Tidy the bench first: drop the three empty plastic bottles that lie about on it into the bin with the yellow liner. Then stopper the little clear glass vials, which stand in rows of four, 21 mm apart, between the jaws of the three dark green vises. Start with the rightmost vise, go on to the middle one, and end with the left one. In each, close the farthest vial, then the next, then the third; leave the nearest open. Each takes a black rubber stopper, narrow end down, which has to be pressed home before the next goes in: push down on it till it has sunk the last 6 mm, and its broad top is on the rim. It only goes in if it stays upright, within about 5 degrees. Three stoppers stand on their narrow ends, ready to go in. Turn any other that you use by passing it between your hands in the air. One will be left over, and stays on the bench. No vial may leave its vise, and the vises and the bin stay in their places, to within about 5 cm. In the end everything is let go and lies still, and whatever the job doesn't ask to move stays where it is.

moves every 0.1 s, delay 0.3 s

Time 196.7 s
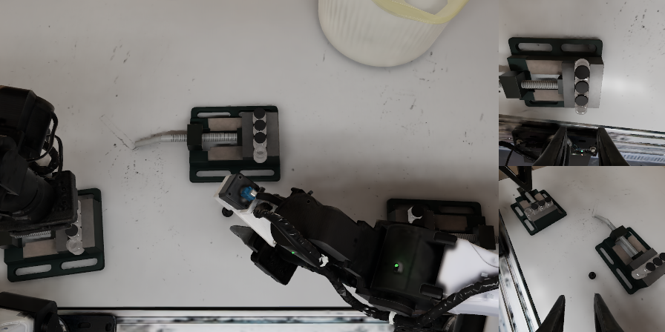C570 R491680296434565539550499587027 L427689299501600501599498516028

done
